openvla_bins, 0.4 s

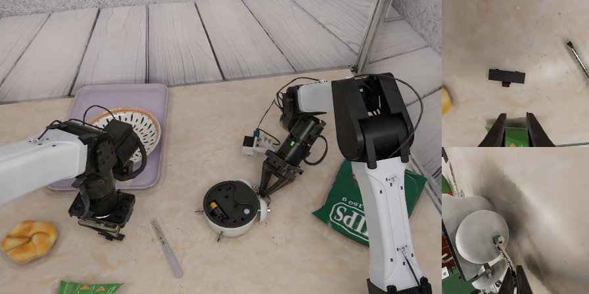R 100 103 836, -54 83 15, 50 17 85, 5. L -218 160 719, -8 67 74, 98 20 -8, 21. Camera 718, 0 -66 -75

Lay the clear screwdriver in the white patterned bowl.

128 128 128 128 128 128 3 146 128 125 168 106 110 59
